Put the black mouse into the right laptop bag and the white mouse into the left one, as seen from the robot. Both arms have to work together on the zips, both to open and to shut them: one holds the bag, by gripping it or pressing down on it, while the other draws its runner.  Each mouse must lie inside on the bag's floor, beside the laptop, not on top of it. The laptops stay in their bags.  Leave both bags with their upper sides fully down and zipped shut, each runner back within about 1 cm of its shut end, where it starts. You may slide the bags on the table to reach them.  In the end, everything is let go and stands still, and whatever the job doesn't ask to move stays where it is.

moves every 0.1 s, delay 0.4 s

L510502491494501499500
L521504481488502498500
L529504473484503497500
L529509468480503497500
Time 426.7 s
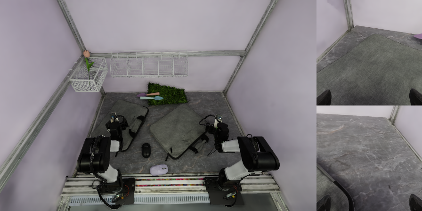C551 R598703375523540589597488481091 L420696376472530591595498530092

L526520465476501497500
L525524464473500497500
L525519466474500497500
L524512467476500497500
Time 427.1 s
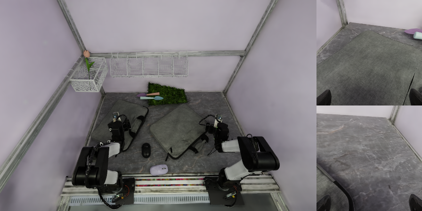C551 R598703375523540589597488481091 L428693372477536591597498525092

L524510466477499498500
L524510464477499498500
L523509463477499498500
L522507463477498498500
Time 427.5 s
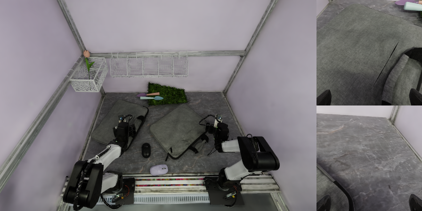C551 R598703375523540589597488481091 L439698362484556581598500519092

L522505464478498499500
L523504464478499499500
L522506463478499499500
L523506462477499499500
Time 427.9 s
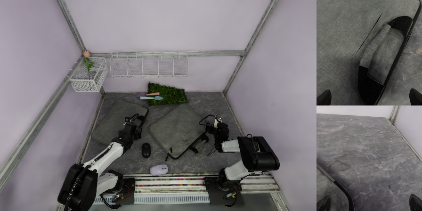C551 R598703375523540589597488481091 L449700353490573568599500514092

L514504472483498499500
L513502474484499499500
L512501476485499499500
L517500477485500499500
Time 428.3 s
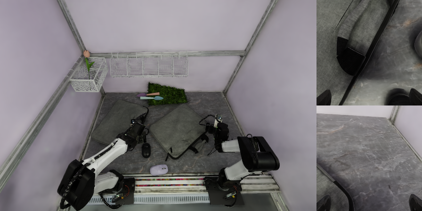C551 R598703375523540589597488481091 L459701343494585552599500511092

L512499483488500499500
L508501485490499499500
L506501486492499500500
L508501487493499500500
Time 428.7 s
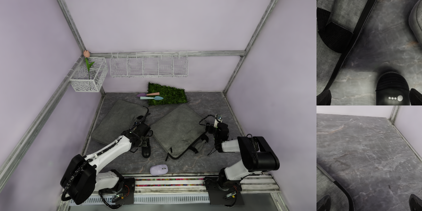C551 R598703375523540589597488481091 L465702336496592539600500510092

L508500489494500500500
L507500491494499500500
L506500492495499500500
L506500492495499500500
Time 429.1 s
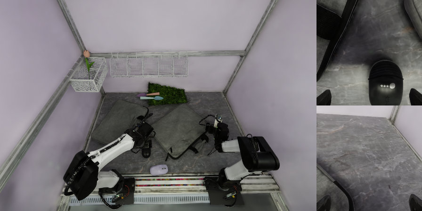C551 R598703375523540589597488481091 L468703332498595531600500509092

L506499493495500500500
L504498495496499501500
L502497497
L500496497
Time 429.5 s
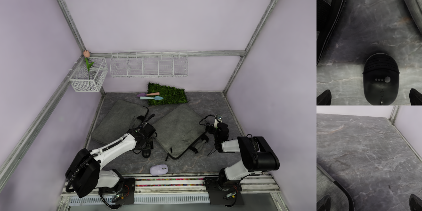C551 R598703375523540589597488481091 L470704330499596527600499508092

L499496498
L500496498
L500496498
L500497498
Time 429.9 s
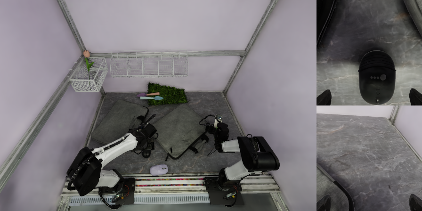C551 R598703375523540589597488481091 L472704329500597525600498508092

L499499498
L498500499
L499500500
hold
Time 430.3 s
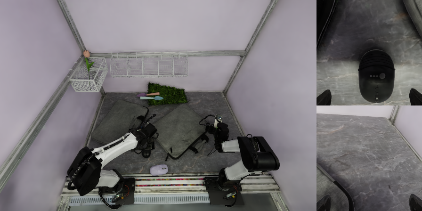C551 R598703375523540589597488481091 L472703329499597524600499509092

hold
hold
L506508500
L511517499501499499500
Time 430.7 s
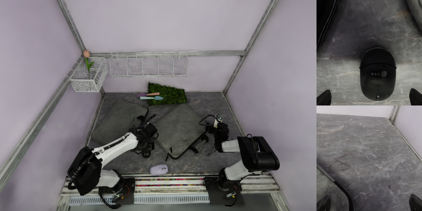C551 R598703375523540589597488481091 L472703328498597523600500509092

L510516499
L506519499
L502521500
L501523499
L500518499
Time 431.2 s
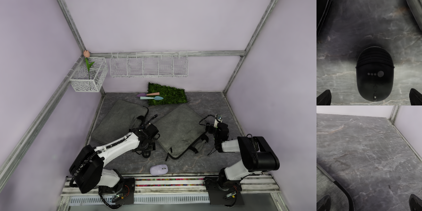C551 R598703375523540589597488481091 L474705328498598522600500509092

L499515500
L499513501
L497515499
L497516499
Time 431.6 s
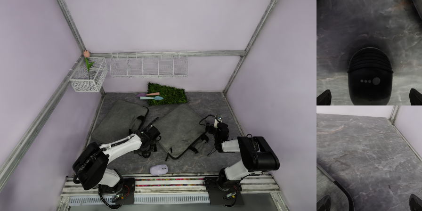C551 R598703375523540589597488481091 L475710327498598522600500510092

L497515499
L497515499
L496513499
L496510499
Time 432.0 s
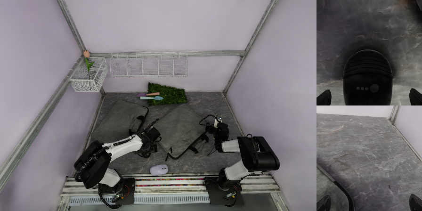C551 R598703375523540589597488481091 L476713328499597523600499510092

L496507499
L496506498
L495506498
L495506497
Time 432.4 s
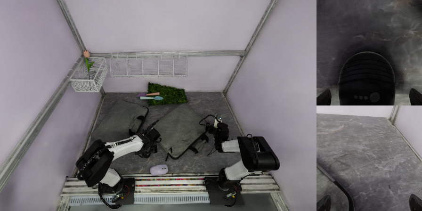C551 R598703375523540589597488481091 L476716328499597523600498510092

L495505498
L497503499
hold
hold
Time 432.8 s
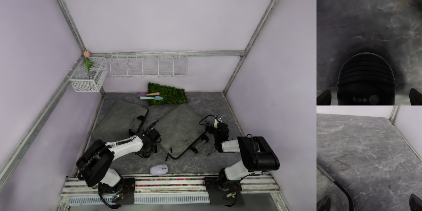C551 R598703375523540589597488481091 L476716328499597523599498510092

hold
hold
hold
R490497493497500502460 L500500500500500500460
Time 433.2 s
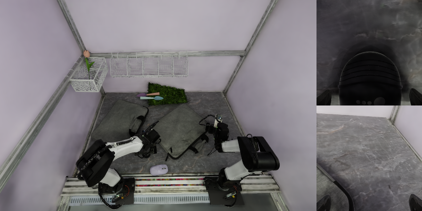C551 R598703375523540589597488481091 L475717327499597523599499510092

R480494487495500503460 L500500500500500500460
R471493480493501505461 L500500500500500500460
R469496476491502506482 L500500500500500500460
R471504473488504506490 L500486500500500500460
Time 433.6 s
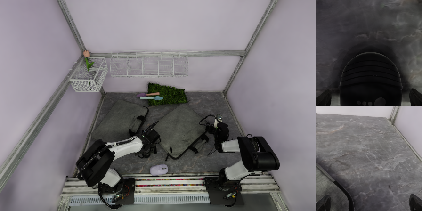C551 R598703375523541589597488481082 L475717328498597523599499510082

R473508472487506506500 L500471500500500500460
R473505474487506506500 L501457501
R474502474488507506500 L503447503
R475500474489507505500 L507448505501503499490
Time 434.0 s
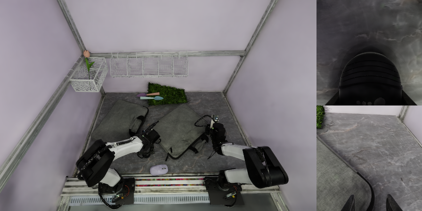C551 R587700370517545587599492485035 L475717328498597523599499510061

R475500473489507505500 L509454506500505501490
R476500473489508505500 L517469512499511502490
R476499473489508505500 L524482518498516502490
R476498473490508505500 L529493522498520502490
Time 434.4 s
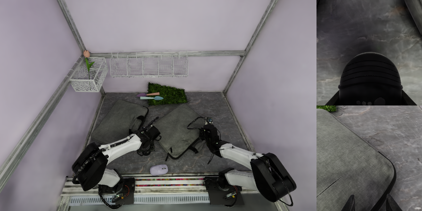C551 R575701362513557581599496487035 L476707329500597525599498510061

R476499473489508504500 L534495525499522501490
R477501473489507504500 L537492527500523499490
R477501473489507503500 L540491529500523497490
R477500473490507503500 L542491529500523497490
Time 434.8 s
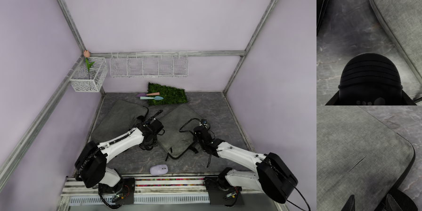C551 R563701354509566574599501487035 L481699334500597524600500503061

R475500474490507503500 L542492529500523496490
R475499474490506504500 L542492530500523496490
R474499474490506504500 L541492529500524497490
R473500473489505505500 L540492529500524497490
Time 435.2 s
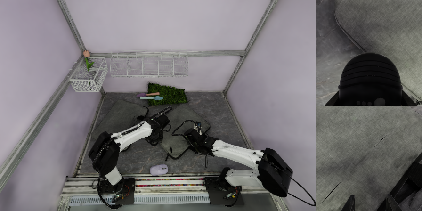C551 R552701346506575566599505486035 L490699342502598522599502484061

R471500473489505504500 L539493527500524498490
R471501472488504504500 L537494526499524498490
R471500472488504504500 L537495525499524498490
R471500472488504504500 L534502523498522498490
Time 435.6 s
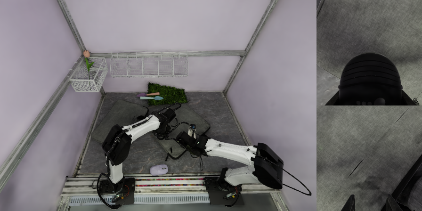C551 R541701339503581559598509483035 L502699352507597521593501465061

R471500472488504504500 L531509520498521498490
R471500472488503504500 L521520512498515498490
R471501472489503504500 L512527505498510498490
R473501474489503503500 L507518502499506497490
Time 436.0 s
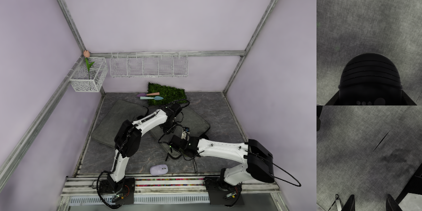C551 R530701331498587550597513481035 L513699362512597520584501446061

R476501477490503503500 L507508503500504497490
R482500480491503502500 L506504503500503497490
R491500486494502500500 L505504501499503498490
R493500488495501499500 L504504501499503497490
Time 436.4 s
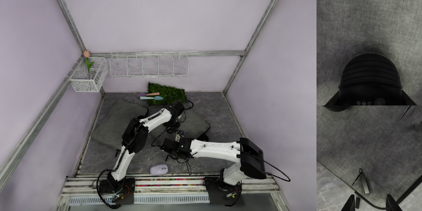C551 R518701323492591541596518478035 L518706365512598517577501436061

R494501490496501499500 L504504501499503498490
R493501490496501499500 L504504501499502498490
R494501491497501499500 L502503500
R494501492497500498500 L501503499
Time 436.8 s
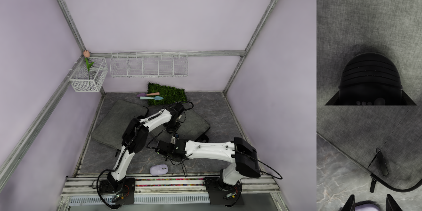C551 R511702318488593534595521475035 L519706366514597518577501436061

R494501492497500498500 L501503499
R494501492497500498500 L501503499
R496501493 L500503499
R499500494 L500503499
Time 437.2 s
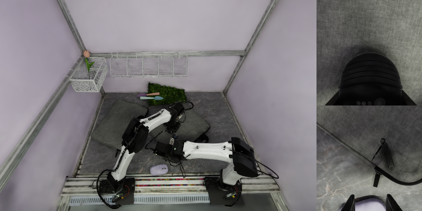C551 R509702316487594531594521474035 L520707366516597518575500434061

R501500496 L500503499
R502499497 L500503499
R502499498 L500503499
R502499498 L500503500
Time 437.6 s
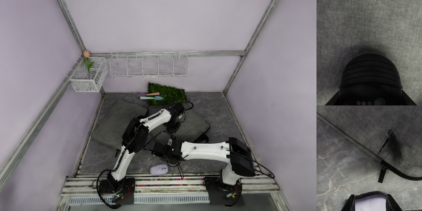C551 R506703314486595529594522473035 L520707366516597517575499434061

R502499498 L500502500
R502500498 L500502500
R503500499 L500502500
R503500500 L500502500
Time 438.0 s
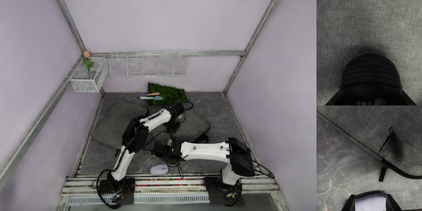C551 R506703314486595528594522473035 L520707366516597517575499434061

L500502500
L500502500
L500502499
L500502500
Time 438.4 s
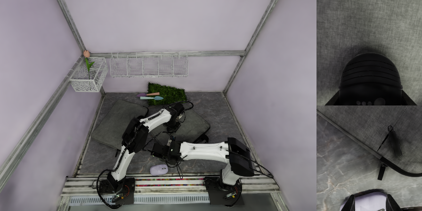C551 R506703313488595528594520473035 L520707366516597517575499434061

L500502500
R501512501501501501500 L496511496496500503528
R503522500501502501500 L493519492494500505528
R504524500 L493520491494500505524
R504526500 L489522488493500507500
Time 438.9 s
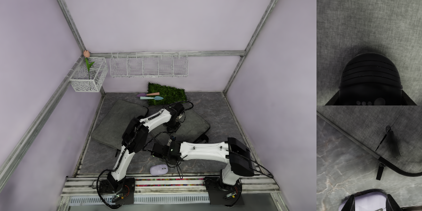C551 R506703313489595528594519473035 L520707366516597517575499434061

R500522501 L486528485492500509500
R500522501 L484532483490500510500
R500516501 L484532483490500510500
R500515501 L483535481489500511500
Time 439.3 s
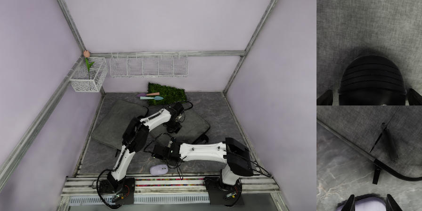C551 R508707313490596527594518472035 L519708366516597516576498435087

R500513501 L482538481489500512500
R502514501 L481540480488500512500
R504515500 L480542479488500513500
R504514500 L479544478487500513500
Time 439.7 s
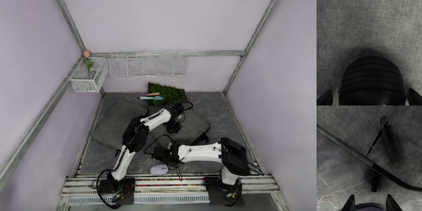C551 R507712313489595528594519472035 L519708366516597516576498435087

R504514500 L478547476486500514500
R503513501 L478548476486500514500
R503510500 L478548476486500514500
R504508500 L478548476486500514500
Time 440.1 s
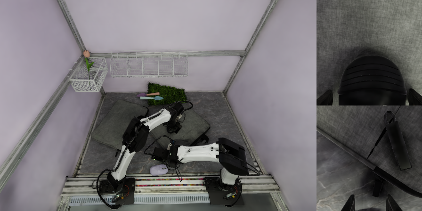C551 R507715313488595528594520472035 L519708366516597516576498435087

R504508500 L478548476486500514500
R504508500 L478548476486500514500
R504508500 L478547476486500514500
R504508500 L478548476486500514500
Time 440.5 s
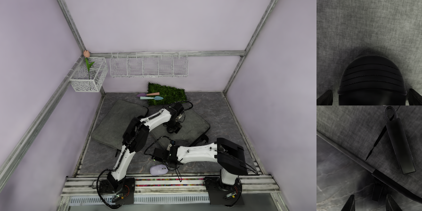C551 R507717313488595528594520472035 L519708366516597516576498435087

R504508500 L478548476486500514500
R504508500 L478548476486500514500
R505502501500500499495 L478548476486500514500
R505496502500500499495 L478548476486500514500
R505496502500500499492 L478548476486500514500
